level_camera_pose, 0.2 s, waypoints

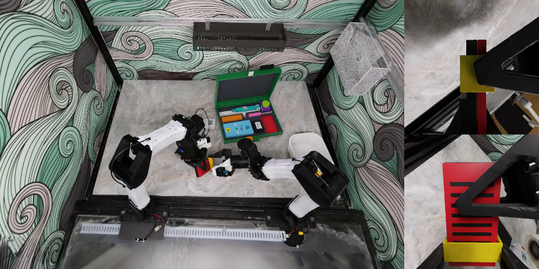R 34 871 364, -90 42 12, -20 -65 74, 59. L -9 851 331, 40 80 -45, 79 -55 -28, 18. Camera 956, -1 86 51, 100 1 0
R508718341410542512480435574059 L498713333540580455579445472018

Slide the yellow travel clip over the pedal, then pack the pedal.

R508718341410542513480436574047 L498713333540580455579445472045
